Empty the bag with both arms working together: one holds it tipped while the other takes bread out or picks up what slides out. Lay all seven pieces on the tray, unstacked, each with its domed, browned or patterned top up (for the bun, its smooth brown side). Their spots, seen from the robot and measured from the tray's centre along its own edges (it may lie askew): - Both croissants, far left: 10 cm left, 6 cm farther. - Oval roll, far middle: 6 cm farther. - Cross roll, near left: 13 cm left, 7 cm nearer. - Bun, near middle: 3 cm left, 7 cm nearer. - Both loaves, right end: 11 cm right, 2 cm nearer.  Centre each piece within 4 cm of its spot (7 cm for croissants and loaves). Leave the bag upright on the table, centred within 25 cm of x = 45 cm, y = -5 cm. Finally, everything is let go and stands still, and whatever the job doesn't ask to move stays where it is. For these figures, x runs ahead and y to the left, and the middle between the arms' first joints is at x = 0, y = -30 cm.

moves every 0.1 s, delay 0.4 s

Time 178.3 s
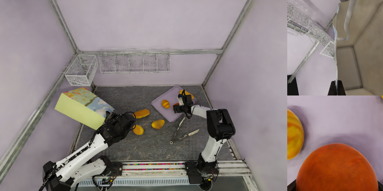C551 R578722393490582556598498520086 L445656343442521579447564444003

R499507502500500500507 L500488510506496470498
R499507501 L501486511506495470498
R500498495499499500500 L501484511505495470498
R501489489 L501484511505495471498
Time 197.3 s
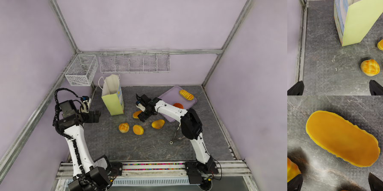C551 R502713364478596518566501575096 L421663345502575566600501496096

R468496478502502501500
R469501478502501499500
R480498486
R482495489502502500500
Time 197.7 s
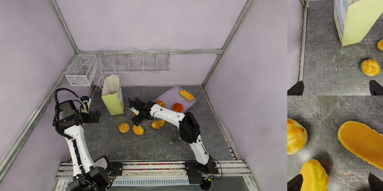C551 R490708356473594522565501576096 L421663345502575566600501496096

R485494491502503501500
R482494492502503501500
R484496491502502501500
R485496491
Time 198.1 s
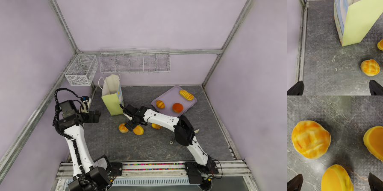C551 R481710348474594521563500578096 L421663345502575566600501496096

R490495494
R491493498502502501500
R492493499502502500500
R492493498
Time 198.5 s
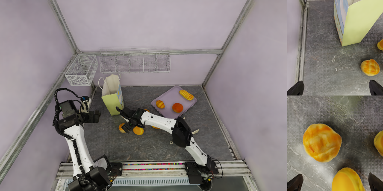C551 R476711344474594521563500578096 L421663345502575566600501496096

R492494497
R493495496
R496494498
R498494501
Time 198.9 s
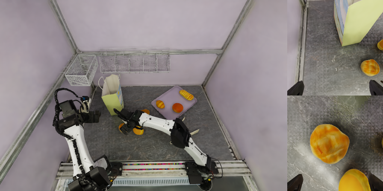C551 R473711343473594522563500578096 L421663345502575566600501496096

R499493502
R499493503
R499493503
R499492503
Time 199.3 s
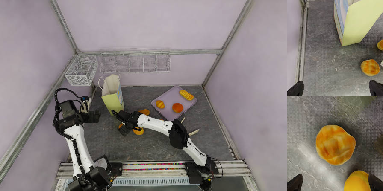C551 R472712341474594521563500578096 L421663345502575566600501496096

R499493502
R499496501
hold
hold
hold
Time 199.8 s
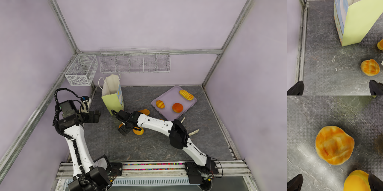C551 R472710342474594523564499577096 L421663345502575566600501496096

hold
hold
R496506503
R492511505501499501500
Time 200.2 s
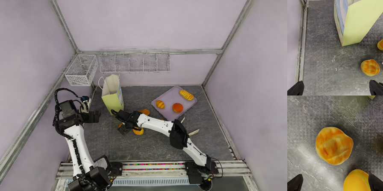C551 R472710342474594523564499577096 L421663345502575566600501496096

R487524509
R483533513
R484527513
R485525513
R486521513501499503500
R485516513502499504500
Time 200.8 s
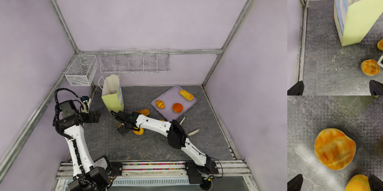C551 R468719343475594523564498577096 L421663345502575566600501496096

R488515511501499503500
R494509509501499502495
R495503508501499503495
R498502507501499502492
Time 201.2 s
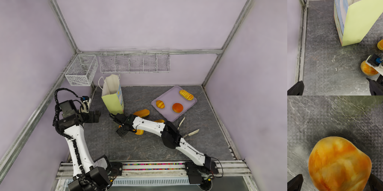C551 R465726345475594523564498577096 L421663345502575566600501496096

R499502506501499502492
R500502506500499501492
R501502505500499501492
R501502505500499500492
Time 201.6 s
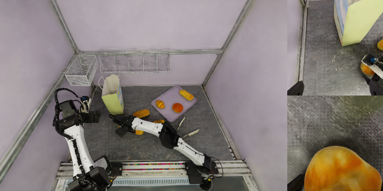C551 R463728345474594524564498577089 L421663345502575566600501496096

R501502505500499500492
R502499504500499500492
R502495503500499500492
R502480501500499500492
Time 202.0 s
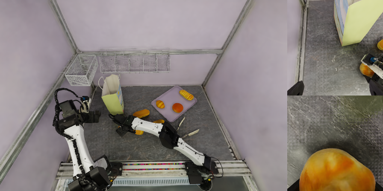C551 R463728346473593524564499577075 L421663345502575566600501496096

R503466498500499500492
R503465498500500501495
R508460498500500501495 L505502499499498498500
R515455497499501500506 L510504498499496497500
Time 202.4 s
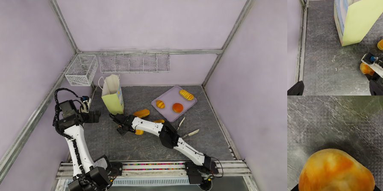C551 R464728347474594524564498577069 L421663345502575566600501496096

R515447498 L512506497498495497500
R523440503501503503500 L521511494497491495500
R531439507502504505500 L528518492496487492500
R536447507502505504500 L530521492495486491500
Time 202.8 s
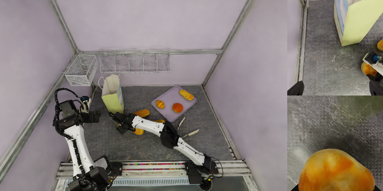C551 R465724346476594523564498577069 L422663346502575566600500497096

R538459510502505504500 L528521493496482491500
R537469511502505505500 L526520494496480491500
R539476510502505504500 L527522495496479491500
R539476511503505505500 L527522495496477491500
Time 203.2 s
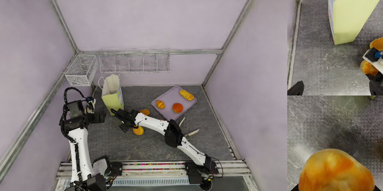C551 R474713347478595523566497575069 L433666344505577563600493500096

R537474513503505506500 L527523496497476491500
R536474512504505506500 L526523496497475491500
R536476512504505506500 L524523497498474491500
R537479510503505506500 L524523498498474491500
